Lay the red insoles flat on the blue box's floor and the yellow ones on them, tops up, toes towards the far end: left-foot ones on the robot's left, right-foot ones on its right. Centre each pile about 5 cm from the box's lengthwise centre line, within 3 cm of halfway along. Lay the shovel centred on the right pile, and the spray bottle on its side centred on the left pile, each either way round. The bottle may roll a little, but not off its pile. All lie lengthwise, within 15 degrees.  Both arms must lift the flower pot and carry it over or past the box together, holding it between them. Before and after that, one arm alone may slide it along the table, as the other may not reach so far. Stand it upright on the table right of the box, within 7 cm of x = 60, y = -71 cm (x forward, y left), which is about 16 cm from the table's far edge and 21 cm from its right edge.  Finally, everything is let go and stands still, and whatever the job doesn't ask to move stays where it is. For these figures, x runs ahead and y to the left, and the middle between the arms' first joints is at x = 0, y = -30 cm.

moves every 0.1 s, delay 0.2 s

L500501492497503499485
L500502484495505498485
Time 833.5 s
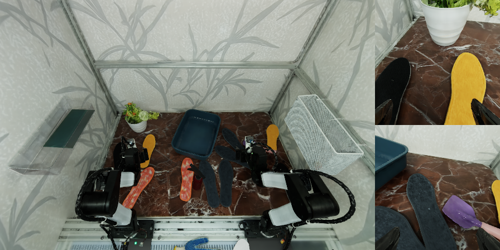C550 R581702376501540591598483506094 L421709372471549582595507529094

L503502473491510497491
L504504466488513497500
L508509459484517496500
L512515455481519496500
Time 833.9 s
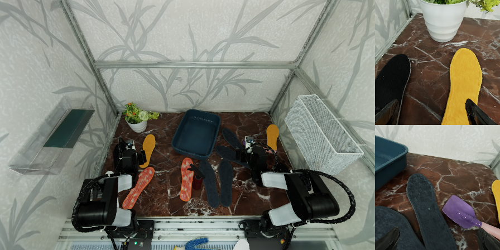C550 R581702376501541591598483506094 L421707366477553582597506523079

L515520450478521496500
L517523448477522497500
L518524446476523497500
L519522446476524498500
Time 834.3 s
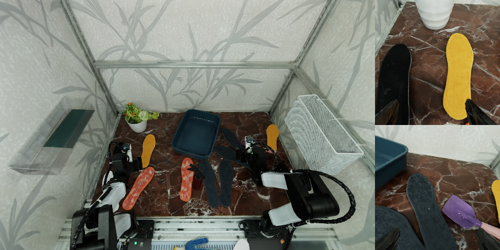C550 R581702376501541591598483506094 L422707354491564576600505508079

L519518446477524499500
L519511449479524499500
L516506464485518499500
L515505467487517499500
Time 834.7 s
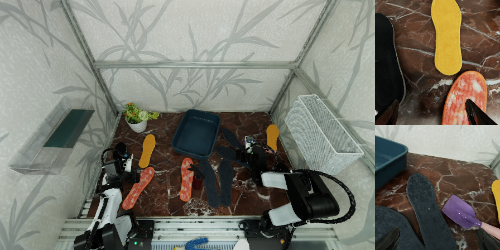C550 R581702376501541591598483506094 L425713339504579562599504488079

L513504469488516500500
L509502470489514500500
L508499477492512500500
L508499481494510500500
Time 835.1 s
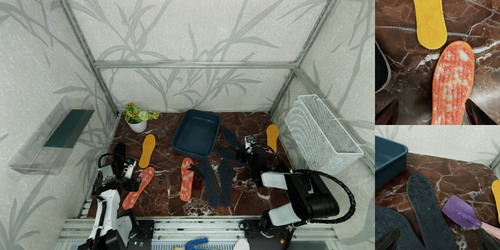C550 R581702376501541591598483506094 L428715329511586550597502474079

L508499483495509500500
L507497486496508500500
L506497488496507500500
L505496489497507500500
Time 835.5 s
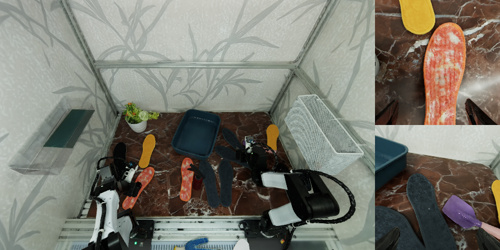C550 R581702376501541591598483506094 L429716324514589543594501466079

L504496489497506500500
L504497489497506500500
L504496492498504500500
L503496495498503499500
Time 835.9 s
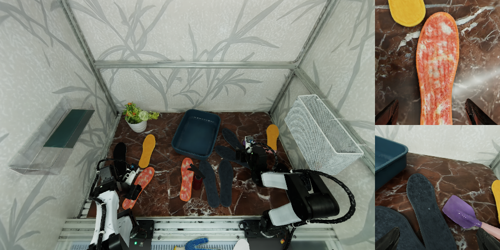C550 R581702376501541591598483506094 L430716321515591539592501461079

L502496497
L501495499
L501495499
L501495499
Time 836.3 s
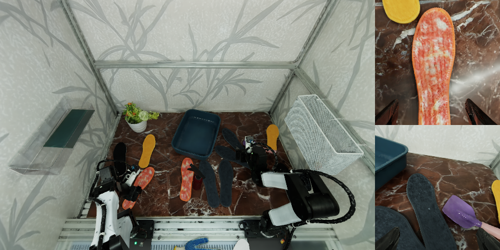C550 R581702376501541591598483506094 L431716320516591538591501459079

L501496500
L501498500
hold
hold
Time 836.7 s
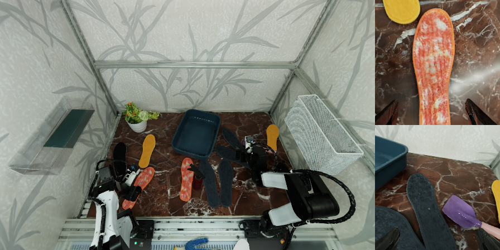C550 R581702376501541591598483506094 L431715319516591538591501459079

hold
hold
hold
hold
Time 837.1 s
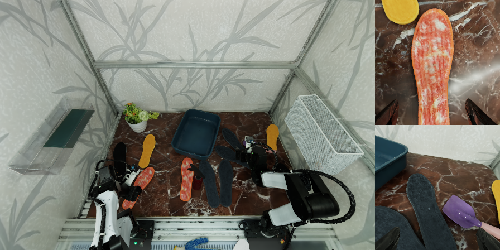C550 R581702376501541591598483506094 L431715319517591538591500459079

L499508500
L499516500
L499523499
L500526498
L499523500
L499518503
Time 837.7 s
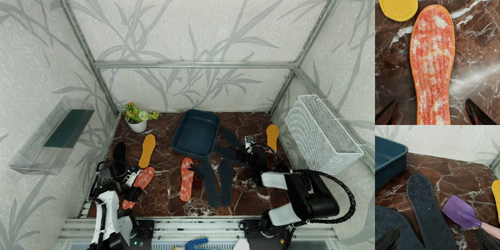C550 R581702376501541591598483506094 L431719319518591536591499459079

L499515503
L499514502
L500514501
L501515500
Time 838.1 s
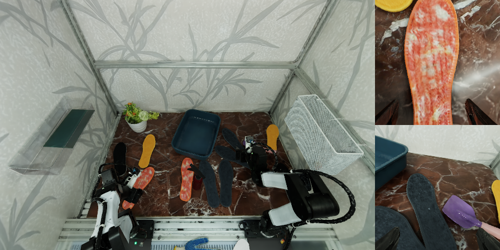C550 R581702376501541591598483506094 L431723319517591537591500459079

L501514499
L501511499
L501508499
L501507499
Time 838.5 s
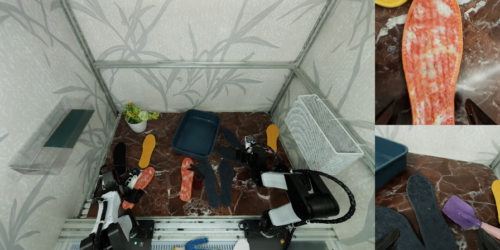C550 R581702376501541591598483506094 L431726319517591538591500459079

L502507498
L502507497
L502507497
L502505497
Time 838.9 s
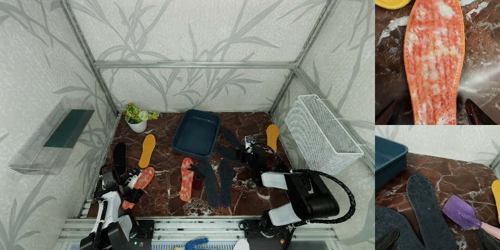C550 R581702376501541591598483506094 L430726320517591539591501459079

L501503499
L501503498
L501502498
L501502497
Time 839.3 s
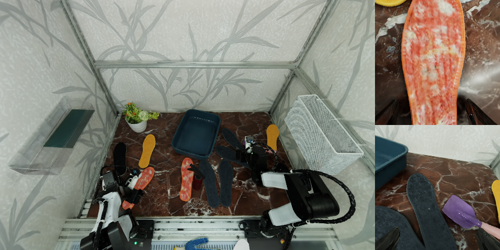C550 R581702376501541591598483506094 L430727320516591539591501459079

L501502497
L501502497
L501502497499500500495
L501502497499500500495
L501502496499500500490
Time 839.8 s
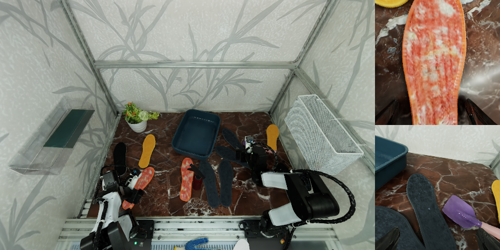C550 R581702376501541591598483506094 L430727320516590540591502459077

L501502496498500500490
L501502496498500500490
L500502496498500500490
L500502496498500500490
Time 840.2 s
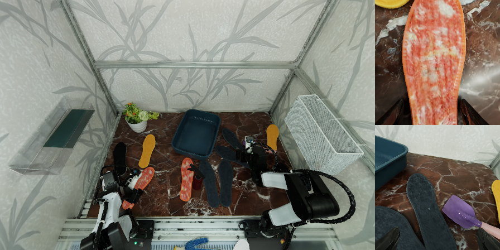C550 R581702376501541591598483506094 L431727320516590540591502459064

L500502496498500500490
L500502496498500500490
L500502496498500500490
L500502496498500500495
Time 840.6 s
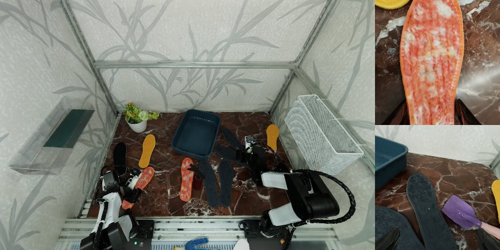C550 R581702376501541591598483506094 L431727320517590540591502459055

L500502496498500500495
L500502497498500500495
L500502498499500500505
L500501498
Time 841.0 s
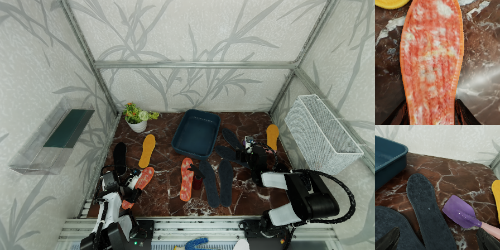C550 R581702376501541591598483506094 L431727320517590540591502459055

L500501498
L500501498
L500502498
L500501498
L500501498
L500499498
L500496498
L500493498
L500490498
L500491499
L499491501
L498492504
L498492505
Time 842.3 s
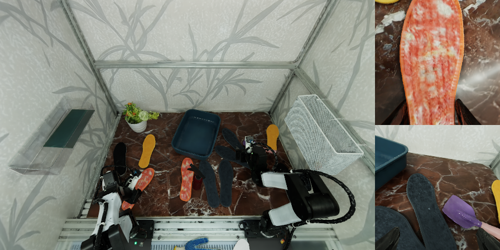C550 R581702376501541591598483506094 L431726319517591537591500459055

L498492505
L498493506
L498493506
L497494507503500501500
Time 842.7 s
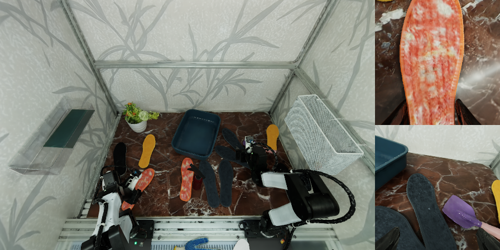C550 R581702376501541591598483506094 L431726318517592536591499459055

L497494507503500501500
L497495508504500502500
L497495508504500502500
L497496507503500501500
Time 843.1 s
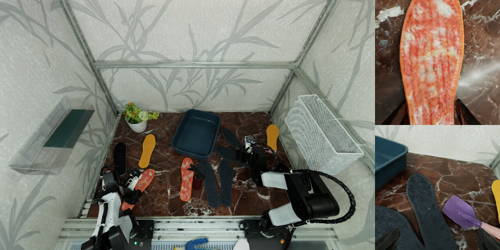C550 R581702376501541591598483506094 L432725317518592535591498459055

L497497506
L498498506
L499498505
L500500502
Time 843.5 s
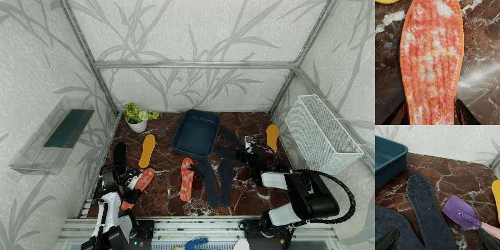C550 R581702376501541591598483506094 L431725319517591537591500459055

hold
hold
hold
hold
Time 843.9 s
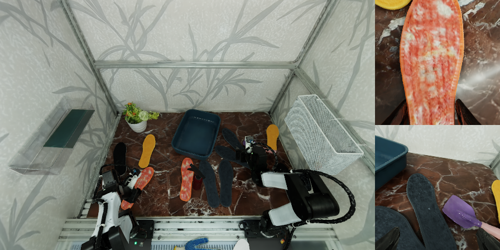C550 R581702376501541591598483506094 L430724319516591538591501459055

L503490500500501500500
L504480501
L511469511500500499500
L517464519500498498500
L526466528499496497500
L528470533498491496500
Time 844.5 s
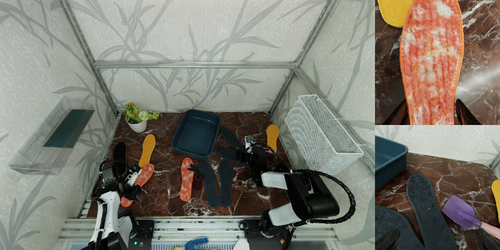C550 R581702376501541591598483506094 L433715325517589542589504455055

L525476534497489496500
L520479536499487498500
L516480537501488499500
L516480538502489500500
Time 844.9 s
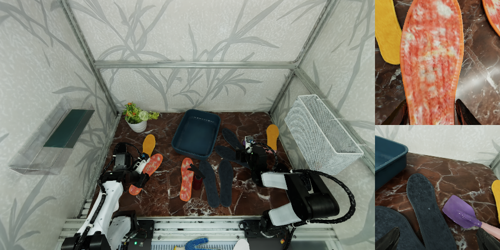C550 R581702376501541591598483506094 L445707335521590539589499455055

L518480539503490500500
L519481540503491500500
L511487528503492500500
L511488528502493501500
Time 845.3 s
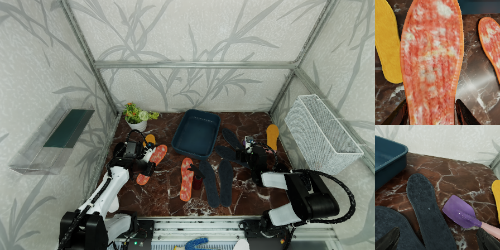C550 R581702376501541591598483506094 L452702345519590540592498460055

L514489530501494501500
L520488537501495501500
L524489538501496501500
L523490537500495502500
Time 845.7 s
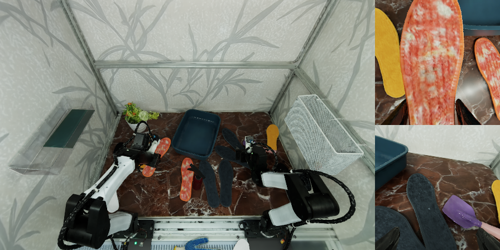C550 R581702376501541591598483506094 L458698355519589541593498463055

L523491538500495502500
L522493537499495503500
L521497534498495503500
L521499532497496503500
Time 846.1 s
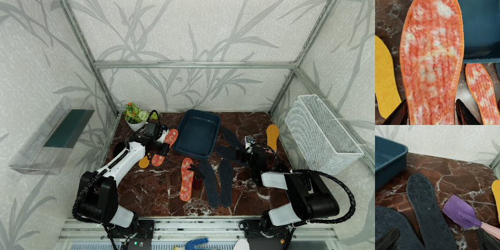C550 R581702376501541591598483506094 L468695368519589542593497464055

L512501519497496503500
L512502519496497504500
L514503521496497504500
L521503530496497504500
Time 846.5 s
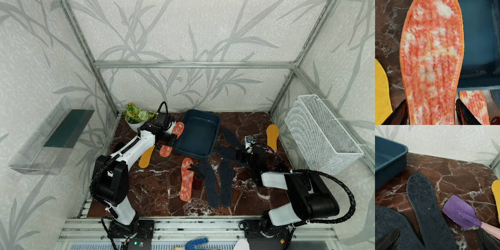C550 R581702376501541591598483506094 L475693377518589541594497466055

L524507530496497504500
L523509528495497505500
L520510525495498505500
L519513524495498505500
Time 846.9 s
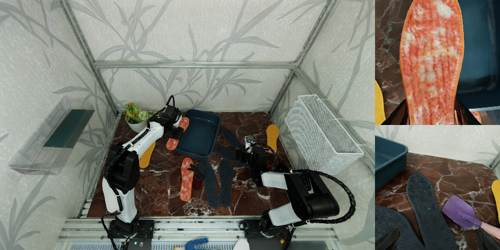C550 R581702376501541591598483506094 L485693389517590540594497466055

L519517523495498505500
L517519520495498505500
L517528517496498505500
L516535514497498505500
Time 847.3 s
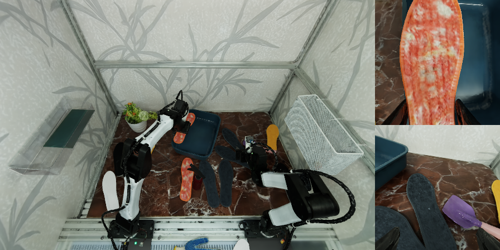C550 R581702376501541591598483506094 L494695399517590539594498466055

L516539514498498505500
L512544513499499504500
L508542511500499503500
L504537510502498502500
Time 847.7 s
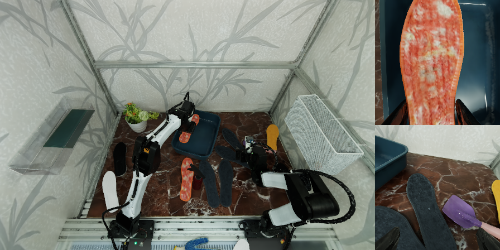C550 R581702376501541591598483506094 L500705403515592536594499465055

L503532509502498502500
L500531508502498503500
L498529507501498503500
L496528504500498503500
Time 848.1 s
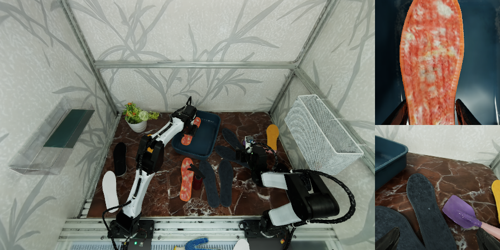C550 R581702376501541591598483506094 L502713405515591538594499465055

L495526504500498503500
L494525503500498503500
L494524503500498503500
L494524502500498503500
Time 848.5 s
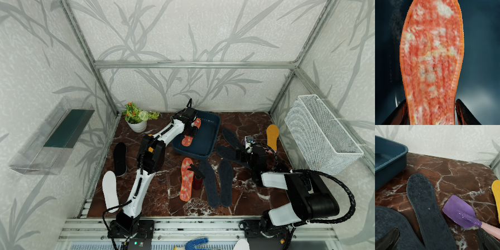C550 R581702376501541591598483506094 L502717406515591538594499465055

L494524502500498503500
L494522502499498503500
L495519501499498503500
L495516501499498503500
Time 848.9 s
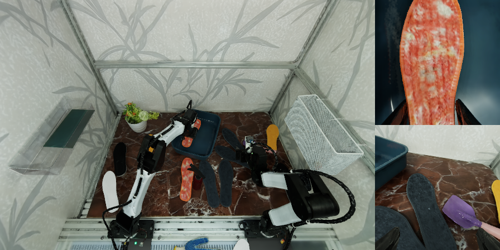C550 R581702376501541591598483506094 L502719406516591538594499465055

L494514501500498503500
L495513501500498503500
L494513501499498503500
L495512500499498503500
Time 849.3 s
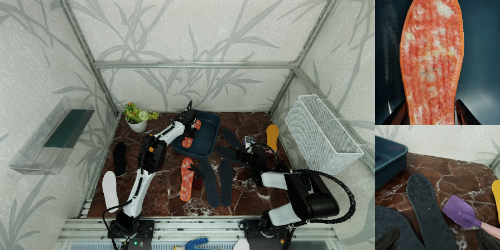C550 R581702376501541591598483506094 L502721407515591539594499465055

L496509499
L497504500
hold
hold
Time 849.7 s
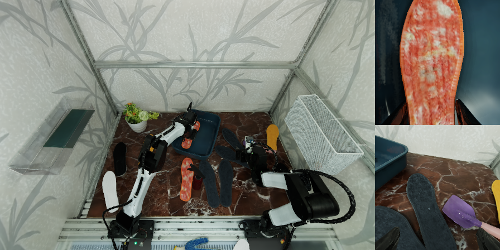C550 R581702376501541591598483506094 L501724406512592538594501467055

hold
hold
R491499490499499500488 L502499499500501500519
R483498479499498500488 L504499498500501500519
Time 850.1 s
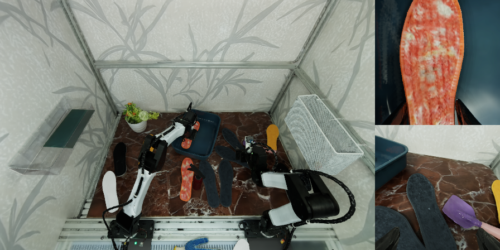C550 R581702376501541591598483506094 L501724407512592538594501467055

R477497467498499500494 L505498498500501500513
R476495462498500500500 L506498497
R482497466497502500500 L506498498
R486500466496503499500 L505492497
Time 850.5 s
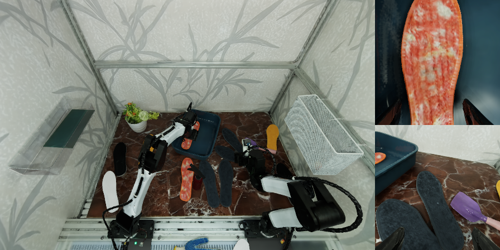C550 R573701368496541591598483511083 L501724407512592538594501467073

R487504464495504498500 L504487496
R485505460494504498500 L503482496
R486505459494505498500 L501475495
R488506459494506498500 L500467494
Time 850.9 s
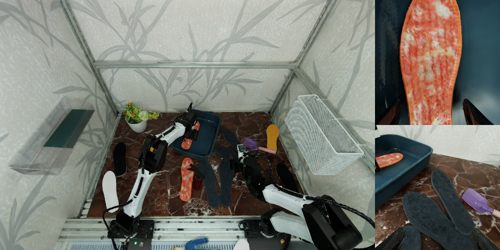C550 R564698358493541591597483515083 L501724406512592538594502467073

R490507460494507497500 L500460495
R491506461495507497500 L493453495502500499500
R491502463496508497500 L488446496504498498500
R491495468498508498500 L484444496505498498500
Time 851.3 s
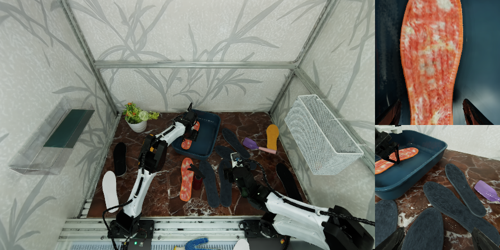C550 R555700344491546588597483519083 L500722404510593535594502467073

R490491470499509499500 L477446490505497498500
R490492470499509499500 L467452485503496498500
R495495476500509498500 L469462486502497499500
R498494479500509498500 L468465488504497498500
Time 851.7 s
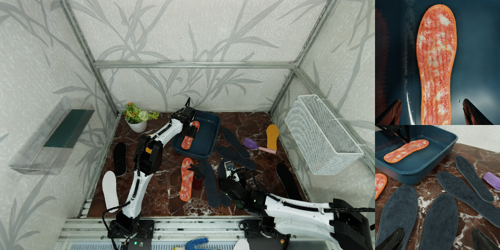C550 R546699333490550586596483521083 L495710402511592538595502469073

R498494481501509498500 L467467487505497498500
R493492480501508499500 L464470483505497498500
R488492479501507499500 L462468487507497497500
R486492478501507499500 L462469490509498497500
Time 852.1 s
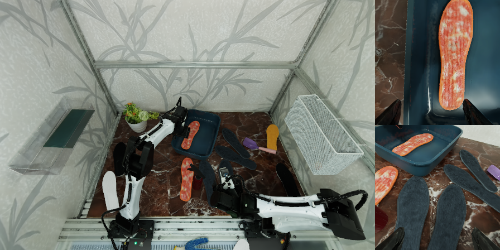C550 R540700325492553584596482520083 L484706396508592539597502475073

R486492479502507499500 L464472490509498497500
R482493480501507499500 L465478490508499497500
R480493482501508499500 L466482490508499497500
R475494482500508499500 L466485490508499497500
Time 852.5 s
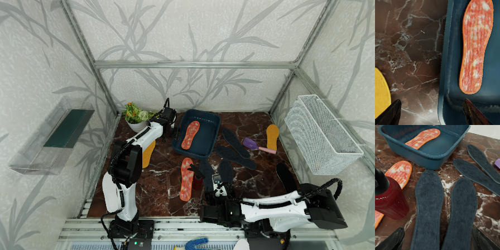C550 R531700317494556583597484518083 L470702392506590543598502481073

R472497485499508500500 L468489490509500497500
R472501487497508500500 L470491491510500497500
R472504490495509499500 L471493492510501497500
R472509497493511500500 L472497493510501497500
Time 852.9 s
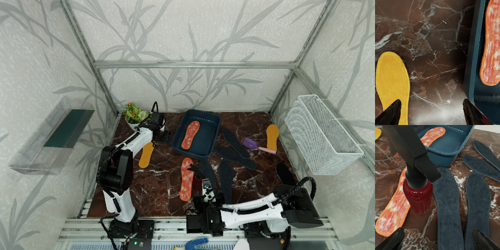C550 R518700312497558582599488512083 L457704386504589545599502486073

R472513504491513500500 L472499493511501497500
R478514509491513500500 L476500495510501498500
R484515514490513500500 L479500496510501498500
R490515513490512500500 L483497500511502498500
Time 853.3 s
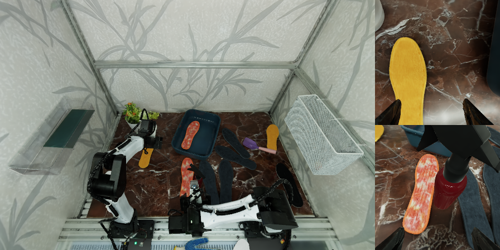C550 R505704311502564576600495502083 L446710380503588548600502490073

R493514511491510499500 L485497500511502498500
R495513508492509499500 L488494502510502499500
R497511506493507498500 L491492504510503499500
R499510506494506498500 L494490504509503499500
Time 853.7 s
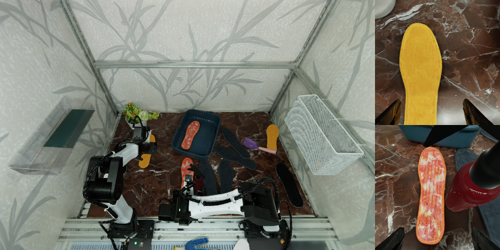C550 R499708315506572570600500492083 L439716377503586551600501493073

R501508506495505497500 L496490503508503499500
R502508505496505497500 L497490503508503499500
R502507505496505497500 L497490503507503499500
R502507504497505497500 L497490503507503499500
